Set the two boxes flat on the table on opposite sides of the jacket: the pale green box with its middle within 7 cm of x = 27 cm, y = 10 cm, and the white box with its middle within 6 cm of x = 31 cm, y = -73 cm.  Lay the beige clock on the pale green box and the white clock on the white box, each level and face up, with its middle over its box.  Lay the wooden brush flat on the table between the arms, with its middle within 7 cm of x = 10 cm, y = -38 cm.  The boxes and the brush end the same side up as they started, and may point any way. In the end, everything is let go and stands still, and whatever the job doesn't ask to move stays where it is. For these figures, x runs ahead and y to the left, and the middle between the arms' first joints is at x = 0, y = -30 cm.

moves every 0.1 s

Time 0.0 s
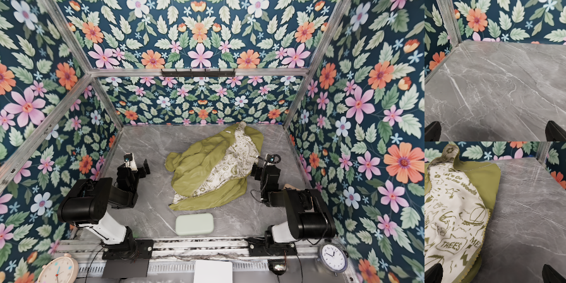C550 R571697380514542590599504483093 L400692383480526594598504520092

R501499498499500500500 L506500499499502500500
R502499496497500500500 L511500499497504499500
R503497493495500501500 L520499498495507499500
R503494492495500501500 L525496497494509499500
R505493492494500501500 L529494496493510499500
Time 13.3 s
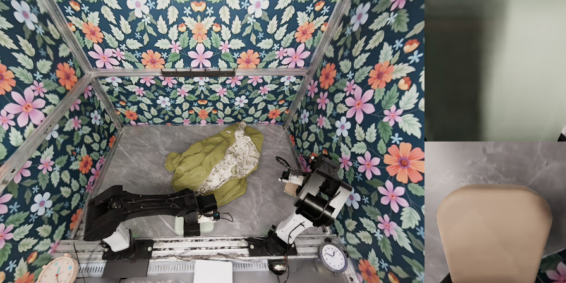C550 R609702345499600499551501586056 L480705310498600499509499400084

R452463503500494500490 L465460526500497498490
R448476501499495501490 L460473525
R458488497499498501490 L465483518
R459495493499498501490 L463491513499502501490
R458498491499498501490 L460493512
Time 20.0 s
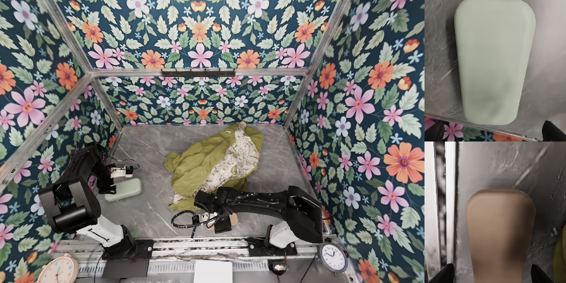C550 R510703310501600500482500598072 L383692348499600500537500407087

R492481483500504500500 L498467472499481499493
R490483480500506501500 L497474467499477499494
R488486475500506501506 L495480463500473500490
R487488475500507501506 L496485461500471500493
R488490475500508501506 L497492460499471499490
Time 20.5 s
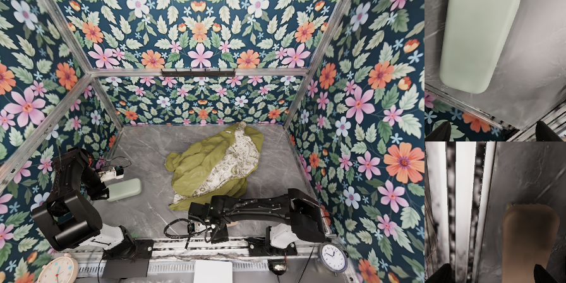C550 R507700301502600500485500599078 L380685335500600499562500422073

R488492474500509501500 L496495461499471499493
R489494473500509501500 L495496462499471500490
R489494473500509501500 L496496463500471500493
R490494472500509501505 L495495464500471501490
R490494472500509501505 L495496464500472501493
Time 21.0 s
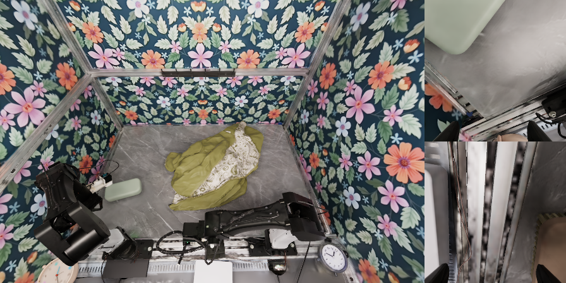C550 R504699289502600500491500600083 L377685320501600499587499450058

R492494471500509502505 L495496465500472501490
R493494471500509502500 L496496465500472500493
R494494470500509502500 L496496465499472500491
R493495470500509502500 L497497466499473500494
R495495470500509502500 L498497467499473500492
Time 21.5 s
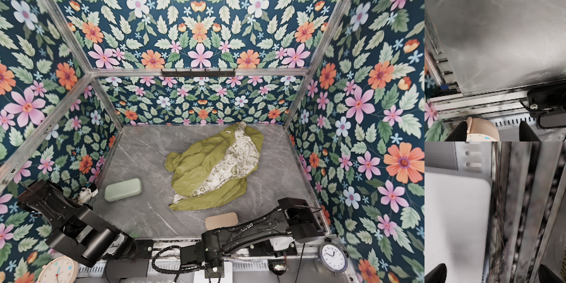C550 R504700276503600501497499600086 L374684306501600499599499485044

R496496469500509502500 L498497467500473500494
R497498469500508503506 L499497468500473501493
R497501469500508503506 L500497469500473501500
R495500480499507503500 L502497471499474500495
R493498490499506503500 L502497473499474500500
